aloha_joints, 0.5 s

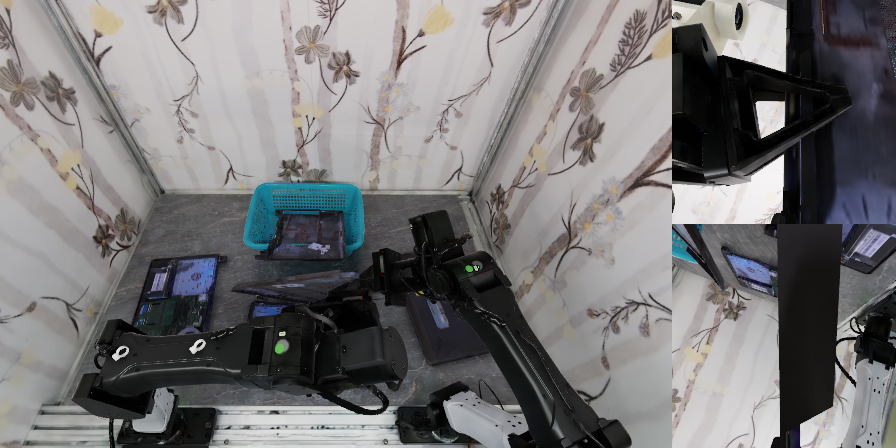R joints 20 62 69 -59 -44 113, 197 -104 307, 17 81 -56, -94 -5 -35, 2. L joints -89 104 116 -67 -62 102, 154 -97 376, 89 -26 -37, 10 91 -40, 2. Camera -131 -60 885, 64 -1 -77, 0 -100 1
[-1.556, 1.818, 2.029, -1.171, -1.081, 1.783, 0.03, 0.353, 1.078, 1.208, -1.023, -0.772, 1.976, 0.02]

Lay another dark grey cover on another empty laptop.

[-1.570, 1.825, 2.045, -1.193, -1.087, 1.754, 0.23, 0.355, 1.078, 1.209, -1.016, -0.775, 1.977, 0.00]
